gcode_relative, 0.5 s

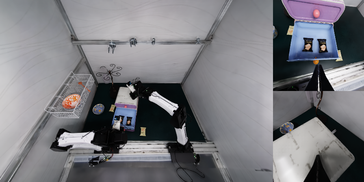R 403 107 240, 51 52 -68, 71 -70 0, 0. L 118 179 190, 67 -22 -71, -19 -97 13, 0. Camera -111 63 903, 64 -1 -77, -1 -100 0

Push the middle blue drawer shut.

T1 G91 G1 X0.0 Y0.0 Z-0.2
T2 G91 G1 X28.7 Y-1.6 Z-44.0 A2.4 B3.5 C-2.5 S0.0
